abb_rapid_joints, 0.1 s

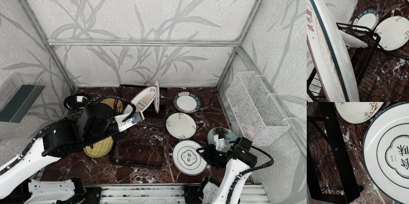R joints -39 45 41 -80 -44 -3, 153 -279 169, 50 49 -72, -36 -64 -68, 28. L joints -60 69 89 -52 -16 30, 206 35 390, 65 -56 -52, -75 -36 -55, 5. Camera -114 -41 887, 63 -2 -78, -1 -100 1
T_ROB_R: MoveAbsJ [-39.2,45.0,41.3,-80.1,-43.7,-2.9], vmax, fine, tool0;
T_ROB_R: g_MoveTo 28.4;
T_ROB_L: MoveAbsJ [-59.7,69.0,88.7,-52.3,-16.0,29.6], vmax, fine, tool0;
T_ROB_L: g_MoveTo 5.3;

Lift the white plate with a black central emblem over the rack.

T_ROB_R: MoveAbsJ [-51.9,52.7,36.5,-87.8,-43.1,-25.4], vmax, fine, tool0;
T_ROB_R: g_MoveTo 28.7;
T_ROB_L: MoveAbsJ [-54.6,74.4,95.8,-48.0,-10.4,17.7], vmax, fine, tool0;
T_ROB_L: g_MoveTo 0.0;
